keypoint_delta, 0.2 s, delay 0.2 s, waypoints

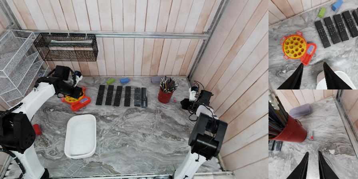R 350 797 560, -19 68 71, 95 30 -4, 25. L -318 722 564, 18 87 46, 93 0 -37, 53. Camera 879, 3 77 64, 100 -3 0

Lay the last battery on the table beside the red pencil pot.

R499488485496497503505499504 L501500499503500498495499502
